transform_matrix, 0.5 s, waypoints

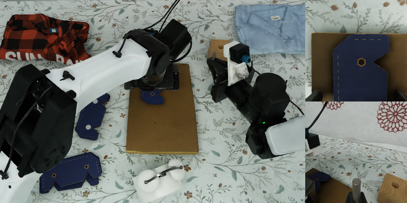R 427 -157 117, 88 47 -13, 47 -88 -1, 7. L 422 -6 34, 35 2 -94, 0 -100 -2, 89. Camera 3 -1 696, 48 -1 -88, 0 -100 1
right matrix: 0.114 0.470 0.875 0.427 0.055 -0.883 0.467 -0.157 0.992 -0.005 -0.126 0.117; gripper: 0.007
left matrix: 0.937 -0.001 0.349 0.422 -0.007 -1.000 0.015 -0.006 0.349 -0.017 -0.937 0.034; gripper: 0.089

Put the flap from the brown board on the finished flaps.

right matrix: 0.108 0.473 0.875 0.426 0.054 -0.881 0.470 -0.156 0.993 -0.004 -0.121 0.118; gripper: 0.001
left gripper: 0.040
